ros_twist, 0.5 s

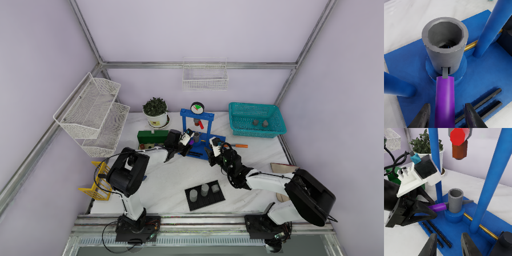R 327 -36 158, 81 52 -26, 54 -84 0, 29. L 403 70 67, 55 -53 -64, -69 -72 -1, 38. Camera -117 57 869, 63 -1 -77, -1 -100 0

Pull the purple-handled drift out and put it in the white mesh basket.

right_twist: {linear: {x: 0.000, y: 0.000, z: 0.000}, angular: {x: 0.00, y: 0.00, z: 0.00}}
right_gripper: {position: 0.028}
left_twist: {linear: {x: 0.000, y: -0.004, z: 0.002}, angular: {x: 0.00, y: -0.01, z: -0.01}}
left_gripper: {position: 0.000}
